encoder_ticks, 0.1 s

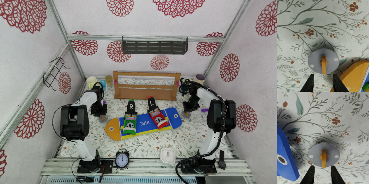R joints -2 112 82 -63 -1 -13, 358 -317 62, 0 0 -100, 19 -98 0, 29. L joints 3 103 70 -58 0 -8, 314 316 66, 0 -1 -100, 16 -99 1, 32. Camera -140 60 876, 64 -1 -77, 0 -100 1
2020,3326,2986,1336,2040,1899,29,2079,3217,2849,1384,2048,1962,32

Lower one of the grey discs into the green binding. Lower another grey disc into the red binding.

2020,3326,2986,1336,2040,1899,30,2080,3218,2838,1401,2046,1948,33
